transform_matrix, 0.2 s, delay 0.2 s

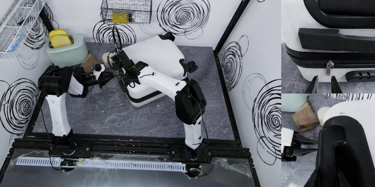R 376 68 195, 63 33 -71, 44 -90 -3, 29. L 423 141 87, 43 -90 -8, -90 -43 1, 22. Camera -176 -43 894, 51 0 -86, 3 -100 2
right matrix: 0.643 0.441 0.626 0.376 0.295 -0.897 0.329 0.068 0.706 -0.027 -0.707 0.195; gripper: 0.029
left matrix: 0.046 -0.901 0.431 0.423 -0.070 -0.433 -0.899 0.141 0.997 0.011 -0.083 0.087; gripper: 0.022

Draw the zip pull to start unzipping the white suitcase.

right gripper: 0.000
left matrix: 0.054 -0.911 0.408 0.419 -0.066 -0.411 -0.909 0.142 0.996 0.022 -0.082 0.079; gripper: 0.023
